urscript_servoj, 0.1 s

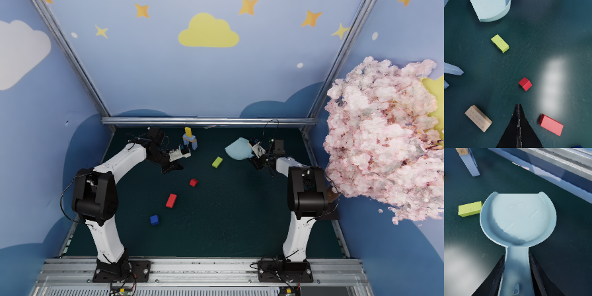R joints 0 115 71 -5 -29 -31, 488 -223 62, 56 48 -68, 66 -75 1, 32. L joints -12 113 88 -49 33 57, 397 122 116, 11 -58 -80, -97 -25 5, 0. Camera -87 -57 894, 61 -1 -79, 0 -100 1
servoj([0.0043, 2.0003, 1.2362, -0.0911, -0.5018, -0.5487]) # right
rq_move(170) # right
servoj([-0.2134, 1.9715, 1.5366, -0.8525, 0.5837, 0.9991]) # left
rq_move(255) # left

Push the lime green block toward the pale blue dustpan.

servoj([-0.0191, 1.9099, 1.1682, -0.2214, -0.6021, -0.7019]) # right
rq_move(255) # right
servoj([-0.2726, 2.0878, 1.6406, -0.7330, 0.5367, 0.8695]) # left
